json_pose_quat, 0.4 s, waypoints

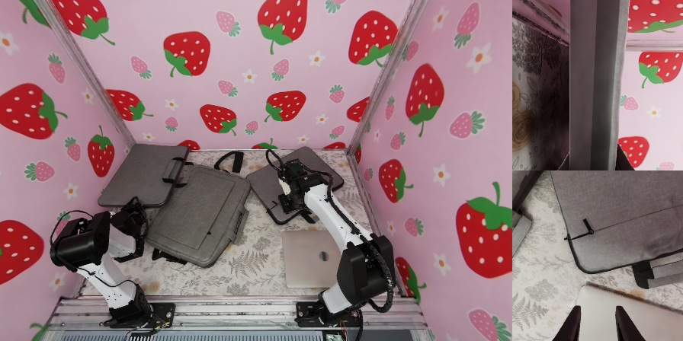R 327 -199 150, 29 9 -95, 31 -95 1, 35. L 399 435 82, 94 31 -17, 17 2 99, 23. Camera -92 -88 879, 63 1 -78, 0 -100 -2
{"right": {"position": [0.327, -0.199, 0.150], "rotation": [0.021, -0.976, -0.158, -0.150], "gripper": 0.035}, "left": {"position": [0.399, 0.435, 0.082], "rotation": [0.368, 0.457, 0.611, 0.531], "gripper": 0.023}}

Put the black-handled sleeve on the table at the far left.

{"right": {"gripper": 0.036}, "left": {"position": [0.404, 0.438, 0.098], "rotation": [0.383, 0.424, 0.600, 0.560], "gripper": 0.000}}
